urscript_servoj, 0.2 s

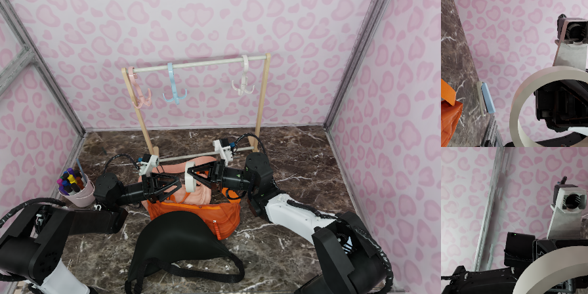R joints 29 87 47 43 -50 79, 300 6 282, 19 98 4, 23 -1 -97, 10. L joints -15 97 33 70 63 -82, 312 68 206, 21 -98 5, -24 0 97, 48. Camera -111 -68 871, 65 -1 -76, -2 -100 -1
servoj([0.5019, 1.5128, 0.8213, 0.7533, -0.8729, 1.3790]) # right
rq_move(228) # right
servoj([-0.2701, 1.6920, 0.5735, 1.2205, 1.0936, -1.4258]) # left
rq_move(130) # left

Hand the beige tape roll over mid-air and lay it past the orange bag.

servoj([0.5021, 1.5128, 0.8213, 0.7533, -0.8729, 1.3782]) # right
rq_move(240) # right
servoj([-0.3348, 1.7111, 0.6158, 1.1754, 1.0309, -1.4039]) # left
rq_move(143) # left
